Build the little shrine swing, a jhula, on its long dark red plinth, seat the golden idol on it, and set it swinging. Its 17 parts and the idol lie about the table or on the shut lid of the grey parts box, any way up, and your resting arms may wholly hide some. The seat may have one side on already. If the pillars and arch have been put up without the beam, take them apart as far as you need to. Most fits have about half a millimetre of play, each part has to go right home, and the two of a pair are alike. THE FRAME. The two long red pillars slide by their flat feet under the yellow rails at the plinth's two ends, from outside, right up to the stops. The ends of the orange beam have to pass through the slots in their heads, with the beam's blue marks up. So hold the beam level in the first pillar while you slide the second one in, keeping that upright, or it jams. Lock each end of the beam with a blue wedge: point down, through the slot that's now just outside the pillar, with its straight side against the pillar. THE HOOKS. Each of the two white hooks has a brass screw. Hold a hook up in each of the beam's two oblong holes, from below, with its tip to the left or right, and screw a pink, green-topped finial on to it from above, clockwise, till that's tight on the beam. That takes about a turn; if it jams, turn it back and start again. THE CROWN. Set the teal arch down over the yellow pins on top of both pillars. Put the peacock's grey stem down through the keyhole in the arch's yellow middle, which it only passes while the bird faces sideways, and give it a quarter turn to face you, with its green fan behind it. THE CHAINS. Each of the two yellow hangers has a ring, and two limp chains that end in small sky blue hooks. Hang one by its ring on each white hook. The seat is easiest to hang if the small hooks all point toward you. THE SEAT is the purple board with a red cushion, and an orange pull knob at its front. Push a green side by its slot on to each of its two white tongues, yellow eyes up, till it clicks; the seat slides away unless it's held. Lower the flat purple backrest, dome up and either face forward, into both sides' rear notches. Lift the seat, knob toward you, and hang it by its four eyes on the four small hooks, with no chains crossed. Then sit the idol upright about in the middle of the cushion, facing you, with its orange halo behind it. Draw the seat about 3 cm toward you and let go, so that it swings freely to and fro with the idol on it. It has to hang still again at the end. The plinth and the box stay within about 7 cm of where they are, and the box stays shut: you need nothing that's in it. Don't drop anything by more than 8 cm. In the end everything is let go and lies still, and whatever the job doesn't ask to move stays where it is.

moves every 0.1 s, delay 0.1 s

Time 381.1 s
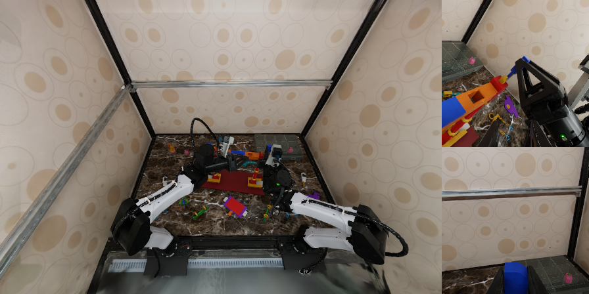C551 R555638364517484597599503483019 L528642352594510531530436430028

R499507499
R499506499
R499505499
R499506499
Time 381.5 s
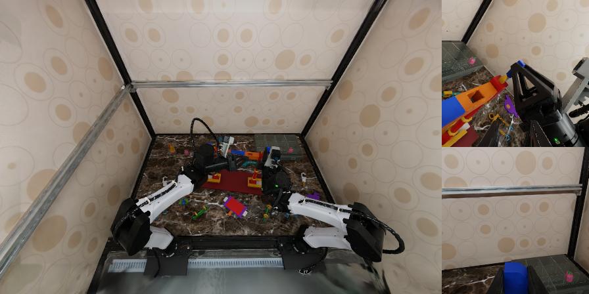C551 R555640364517484597598503483019 L528642352594510531530436430028

R499506499
R499505499499500500490
R499503499
R499502499
